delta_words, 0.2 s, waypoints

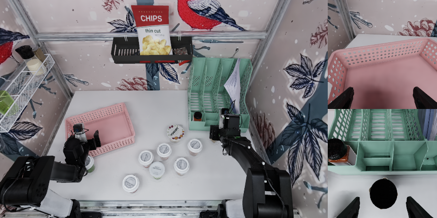R 270 757 502, 5 70 72, 100 0 -7, 62. L -386 774 493, -13 28 95, 99 3 13, 85. Camera 875, 0 76 64, 100 1 0

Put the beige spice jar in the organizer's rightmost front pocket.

R right 1 down 17 away 14 tipaway 2 tipright 1 open 1 L right 0
